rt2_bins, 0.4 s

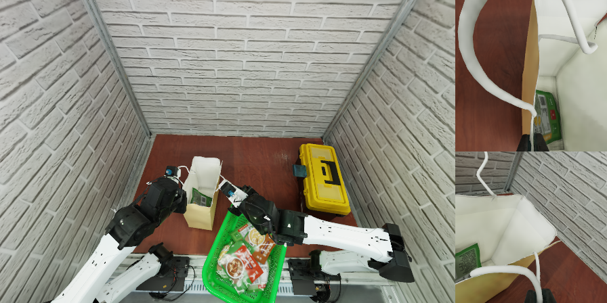R 210 48 309, 79 56 -25, 61 -66 43, 3. L 200 224 271, 72 -16 -68, -13 -99 8, 2. Camera -99 60 890, 63 0 -78, 2 -100 2

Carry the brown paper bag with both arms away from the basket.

0 128 128 128 128 128 128 255 128 128 128 128 128 128 255
